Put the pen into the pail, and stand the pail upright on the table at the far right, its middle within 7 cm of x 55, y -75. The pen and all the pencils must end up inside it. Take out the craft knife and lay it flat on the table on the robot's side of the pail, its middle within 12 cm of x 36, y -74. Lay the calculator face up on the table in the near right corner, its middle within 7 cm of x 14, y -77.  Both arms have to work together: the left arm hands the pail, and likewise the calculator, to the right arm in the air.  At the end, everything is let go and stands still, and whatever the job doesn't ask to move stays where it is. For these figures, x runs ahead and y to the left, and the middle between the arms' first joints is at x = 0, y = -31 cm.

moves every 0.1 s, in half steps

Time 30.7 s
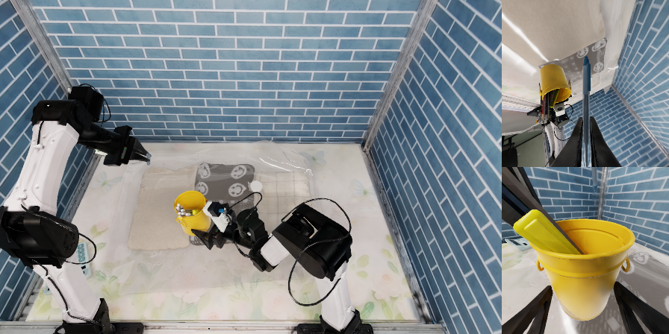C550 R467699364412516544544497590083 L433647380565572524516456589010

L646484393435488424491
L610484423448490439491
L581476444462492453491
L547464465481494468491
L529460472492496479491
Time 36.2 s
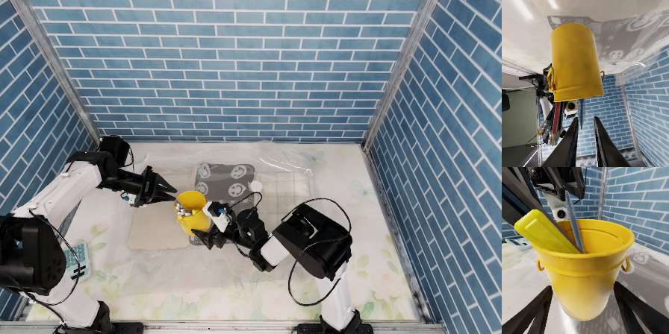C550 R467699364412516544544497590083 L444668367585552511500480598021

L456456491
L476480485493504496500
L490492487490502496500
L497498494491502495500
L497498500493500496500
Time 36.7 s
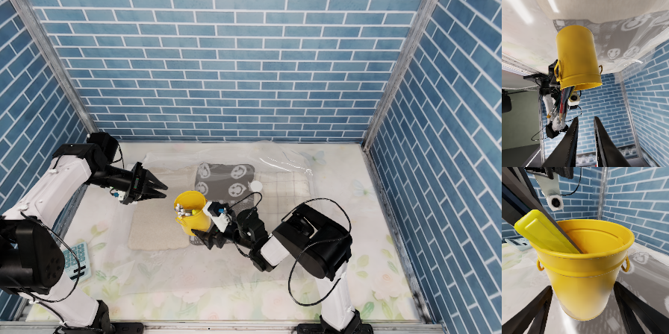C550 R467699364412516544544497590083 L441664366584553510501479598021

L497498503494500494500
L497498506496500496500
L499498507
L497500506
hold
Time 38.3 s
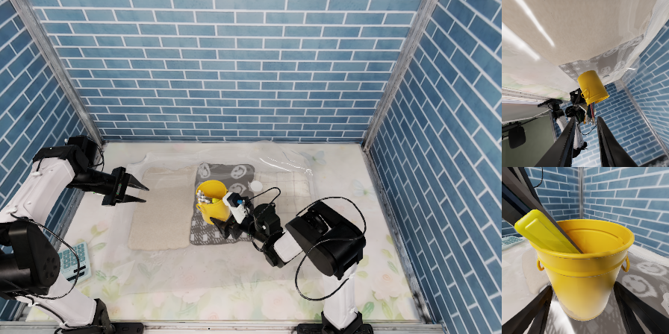C550 R484699375421517559560497580083 L423670366571568519519456588030

R629478568503542503490 L356556457556550589500
R622482567503542503490 L350552451546558594507
R613486564500538503490 L347552443536562598505
R617490565500540503490 L346544430525568598507
R629488571500542503490 L345538421515572600500
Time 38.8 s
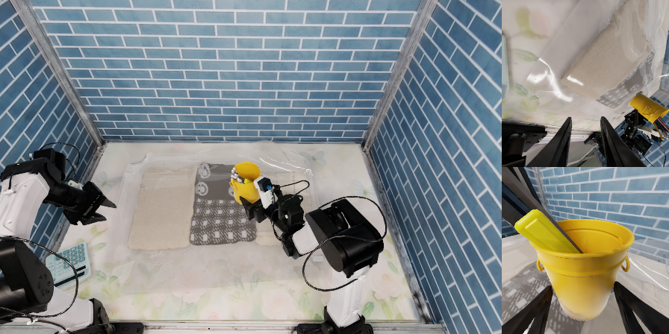C550 R508696390441516579580496560083 L397678357537590522565458563040

R646488573500548503490 L357528421503568592505
R656486574500550503490 L371520421495566584500
R660486567500550503490 L400514437492554567500
R664490560499550504490 L421508449490542554500
R664498546497548503490 L450504469492528537500
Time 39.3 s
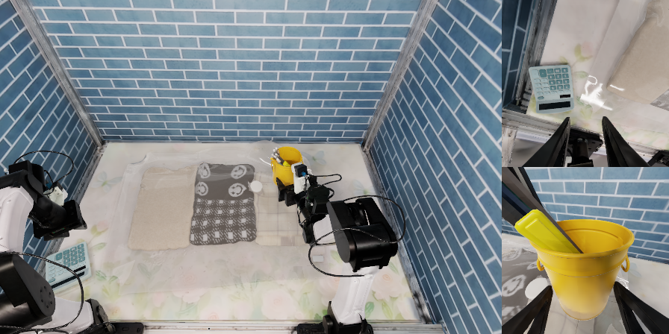C550 R541694404472514595595495529083 L380680346507599514592488537043

R662504539496548504490 L467502482498516526500
R649512532496544504490 L479502491499508518500
R638518529494542503490 L483500492500504514500
R635526532493540504490 L486498495502502513500
R638528535493540504490 L486498495502502513500
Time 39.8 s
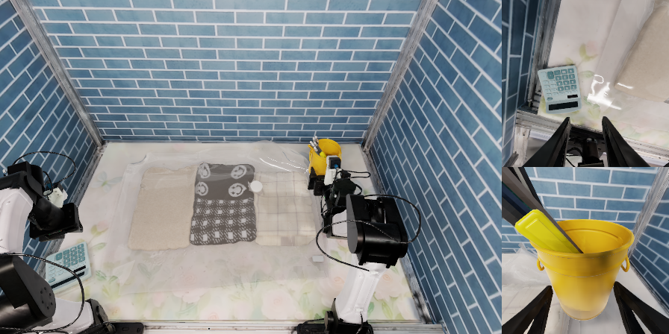C550 R571692412501512599600495500083 L378680345502599512595494532043

R631526534493540504490 L490498496502500510500
R621526530493538504490 L493500499502500507500
R592536522493530504490 L496500502
R575544520494522506490
R553564514493516507490
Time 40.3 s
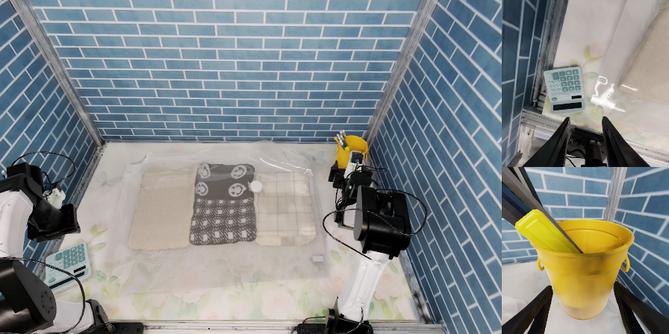C550 R592695418521513597598495479083 L377679344498599513595498532043

R537574510494512506490
R523580508497508506490
R516576510
R513560507
R510542504507502501490
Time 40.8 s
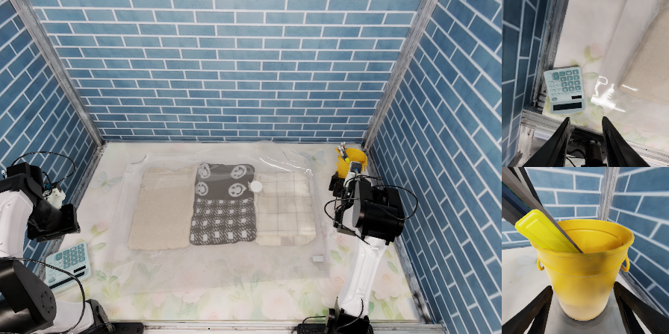C550 R596712419524519595597496476082 L376679344498599513595498532043

R506524503508502500490
R503518506510500501490
R502510504508500500490
R501508501507500501490
R499506499504500501514
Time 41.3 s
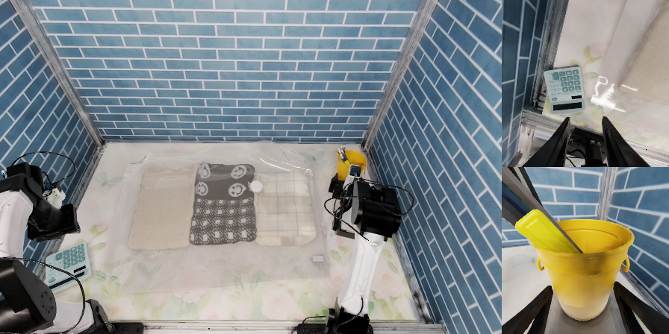C550 R596715419525516596597496476083 L376679344498599513595498532043

R500506497503500503510
R500508497501500501509
R500524494494500503500
R498536493489500506500
R497540492489500506500
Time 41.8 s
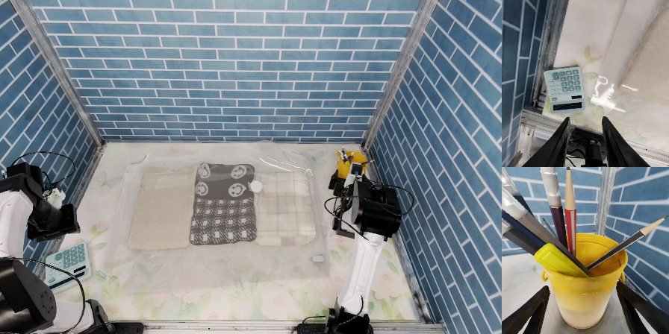C550 R597711420525510596597496475091 L376679344498599513595498532043

R492532473489500506500
R486522456489500503500
R480500434490498499500
R477462426496496493500
R476402447496480469473
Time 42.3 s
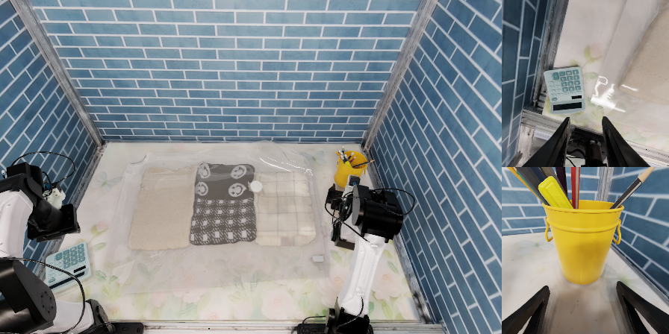C550 R594718409524522595597496476085 L376679344498599513595498532043

R474362472495464448473
R472358495484452432461
R465384499471444426475
R461438509462448433474
R465474519459454442486
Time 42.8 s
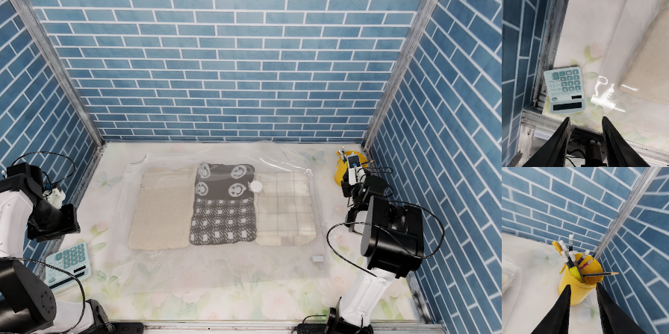C550 R593689409508519598591459500031 L377679344498599513595498532043

R469514523465468461492
R476532519474478478500
R479534519484486488500
R485532524490490493500
R486522517493494496500
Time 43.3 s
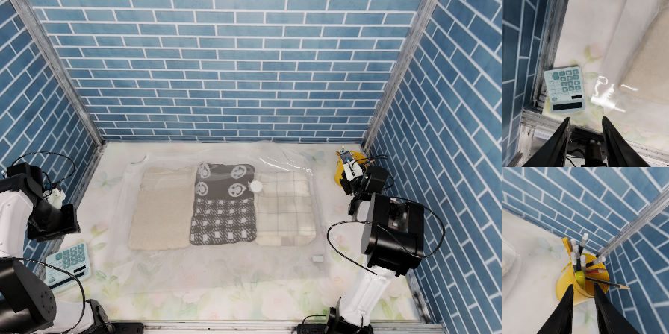C550 R592693413503530595585450513027 L377679344498599513595498532043

R486506512496494496500
R485496507498494496500
R486492506498494496500
R485494505498494496500
R485496505498494496500
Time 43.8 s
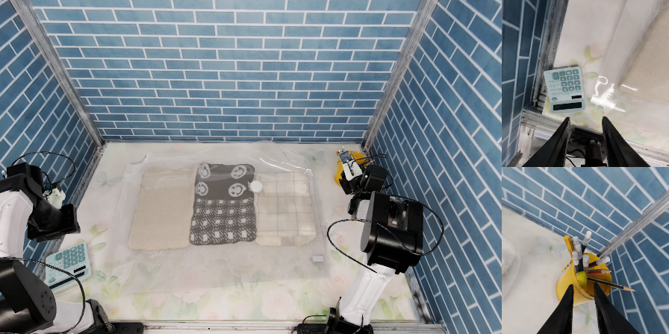C550 R592694414502531595585449515027 L377679344498599513595498532043

R486496503
R492494503
R496494502
R499494501
R500494500
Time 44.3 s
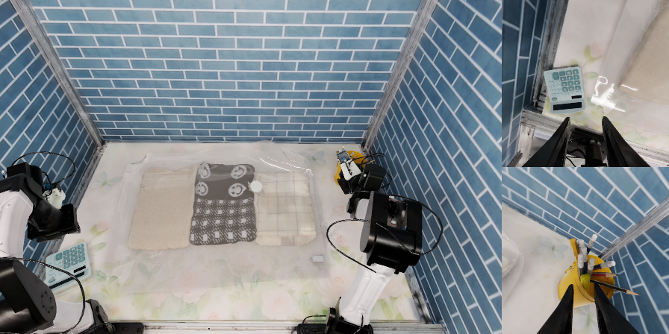C550 R591694415501531595584448517027 L377679344498599513595498532043

R500494500
R500494500
R500494500
R500494500
R500496500
R500494500
R500494500
R500496500
R500494500
R500496500
R500496500
R500496500
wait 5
R502502507
R503504517
R503506525
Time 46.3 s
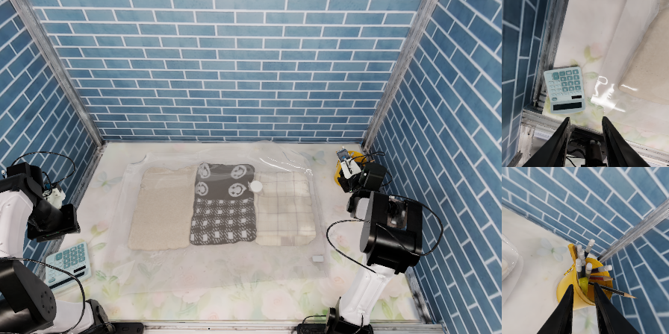C550 R591691416500529596583447516027 L377679344498599513595498532043

R503516528
R503534520494502503500
R503546508492502503500
R504544501492504503500
R504536501492504503500
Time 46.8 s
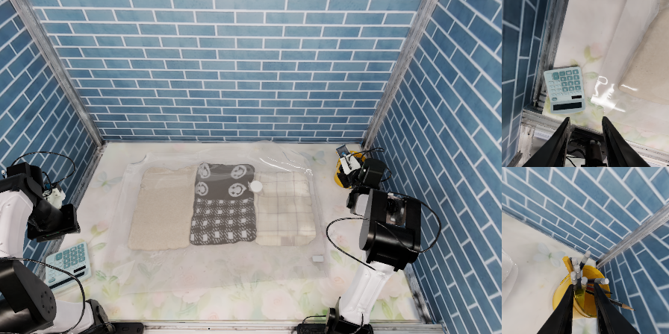C550 R590690419500528596583447516027 L377679344498599513595498532043

R504536501492504503500
R506536500492502503500
R506532500494502503500
R506520500
R506508500
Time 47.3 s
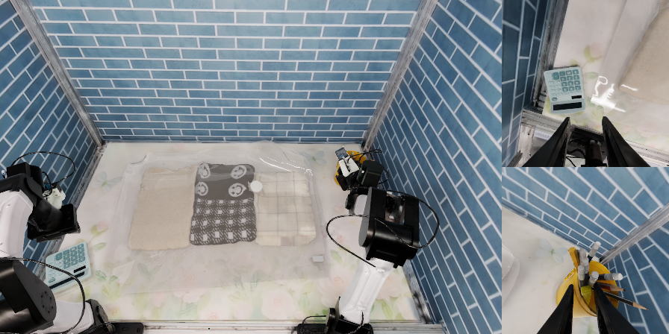C550 R590695419500531595584448517027 L377679344498599513595498532043

R506498500
R503498500
hold
R501496501500500500492 L493506490503488497500
R504496501500500500492 L488510480507476493500
R504498501500500500491 L478522459515450487500
R501498501500500500495 L475534443521428481500
